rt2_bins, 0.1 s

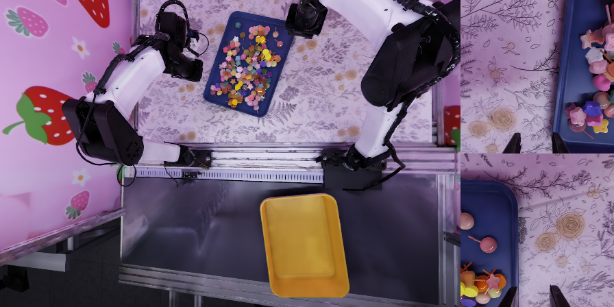R 411 -118 97, 19 -6 -98, -29 -96 0, 26. L 311 246 81, 20 -3 -98, -26 -96 -2, 26. Camera 5 6 701, 2 17 -98, 1 -98 -17

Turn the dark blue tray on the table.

0 128 132 127 129 131 127 187 127 127 128 129 132 127 188
